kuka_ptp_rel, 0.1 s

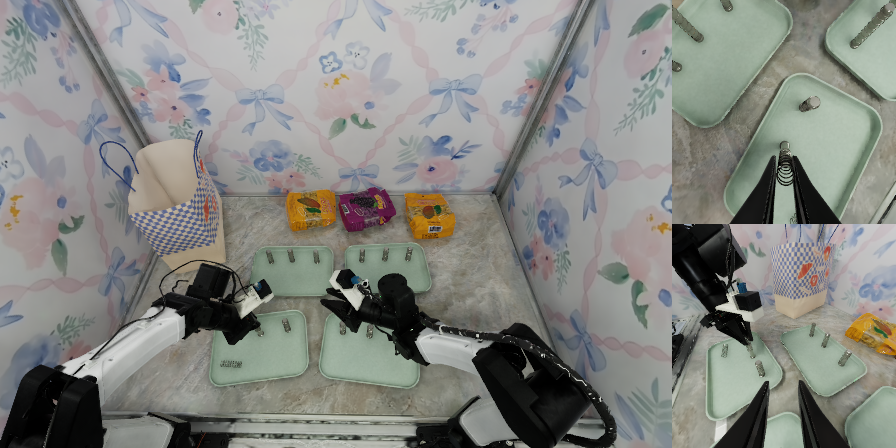R joints 33 83 28 38 -29 -8, 283 -25 152, 44 86 -25, 89 -45 -2, 30. L joints -18 77 44 -33 18 34, 263 166 77, 26 -41 -88, -83 -56 1, 17. Camera -103 -56 878, 64 1 -76, -3 -100 -3

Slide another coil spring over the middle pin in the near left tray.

R: GRIP(30.9)
L: PTP_REL {A1 -0.08, A2 0.27, A3 -0.53, A4 0.87, A5 -0.04, A6 -0.07}
L: GRIP(0.0)
